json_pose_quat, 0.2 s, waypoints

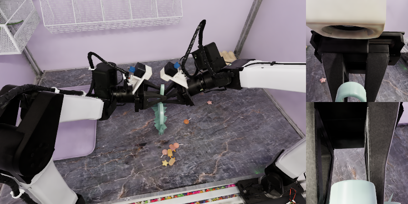R 289 -11 178, 12 84 -52, 99 -15 -2, 19. L 287 2 202, -10 -99 -8, -100 10 1, 28. Camera -112 97 628, 65 -11 -75, -17 -99 0
{"right": {"position": [0.289, -0.011, 0.178], "rotation": [0.324, -0.664, -0.566, -0.366], "gripper": 0.019}, "left": {"position": [0.287, 0.002, 0.202], "rotation": [0.503, 0.497, -0.543, 0.452], "gripper": 0.028}}

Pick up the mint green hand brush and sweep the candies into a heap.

{"right": {"position": [0.290, -0.012, 0.177], "rotation": [0.320, -0.667, -0.564, -0.366], "gripper": 0.000}, "left": {"position": [0.288, 0.002, 0.205], "rotation": [0.499, 0.498, -0.542, 0.457], "gripper": 0.041}}
